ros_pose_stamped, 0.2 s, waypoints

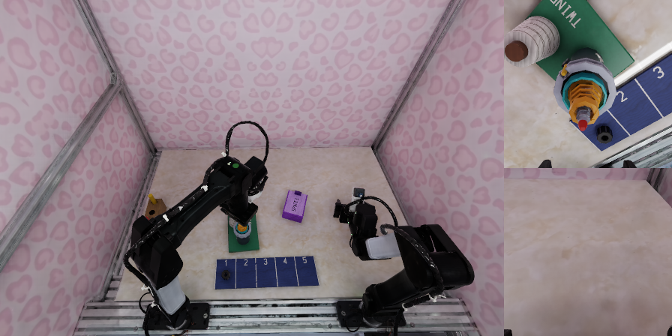R 367 -328 80, 90 -20 -38, -17 -98 10, 92. L 242 103 198, 0 0 -100, -61 -79 -1, 45. Camera -115 61 884, 64 0 -77, -1 -100 -1
right_pose: {position: {x: 0.3666, y: -0.3282, z: 0.0800}, orientation: {x: 0.830, y: -0.045, z: 0.548, w: 0.088}}
right_gripper: {position: 0.0920}
left_pose: {position: {x: 0.2417, y: 0.1031, z: 0.1977}, orientation: {x: -0.947, y: 0.322, z: -0.002, w: 0.002}}
left_gripper: {position: 0.0451}

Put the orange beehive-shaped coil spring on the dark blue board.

right_pose: {position: {x: 0.3667, y: -0.3282, z: 0.0801}, orientation: {x: 0.830, y: -0.045, z: 0.549, w: 0.088}}
left_pose: {position: {x: 0.2531, y: 0.0999, z: 0.1976}, orientation: {x: -0.939, y: 0.344, z: 0.003, w: 0.001}}
left_gripper: {position: 0.0448}
